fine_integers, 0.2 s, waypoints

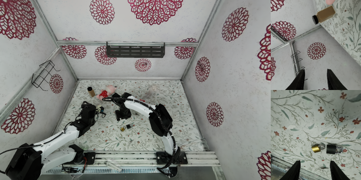R 239 34 102, -8 17 -98, 36 -92 -18, 53. L 306 300 189, 83 50 -25, -41 24 -88, 39. Camera -135 -57 878, 65 -1 -76, 0 -100 1
23854,3359,10162,-29105,-5523,719,5276,30570,30035,18874,-13773,12270,-4162,3918

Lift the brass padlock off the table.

22742,3393,7603,-29199,-8505,290,5272,30639,30001,18493,-13757,12384,-4002,3926
